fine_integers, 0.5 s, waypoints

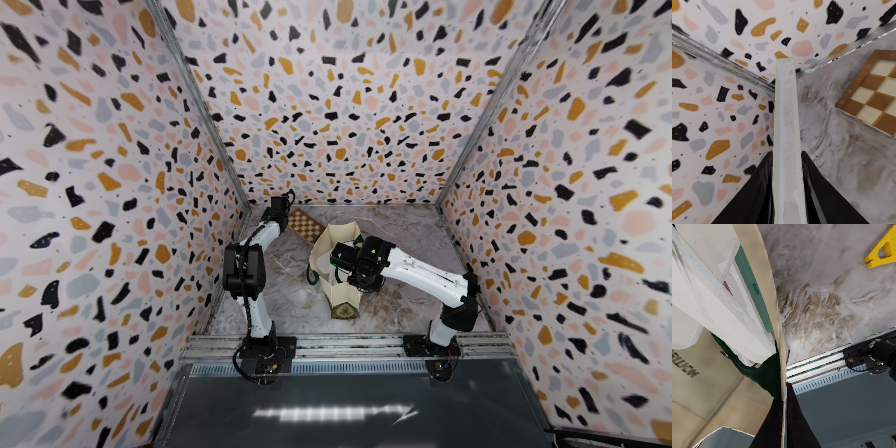R 153 -42 223, 16 -9 -98, -38 -93 2, 4. L 520 361 168, 69 48 -54, 1 -76 -65, 26. Camera -131 66 885, 64 -2 -77, -1 -100 1
15282,-4202,22326,30193,-5879,2639,400,52046,36070,16829,-22770,3228,-9171,2578

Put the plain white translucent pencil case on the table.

15863,-2274,22043,30680,-6474,3037,0,57082,43130,7938,-19829,4686,-7749,1531
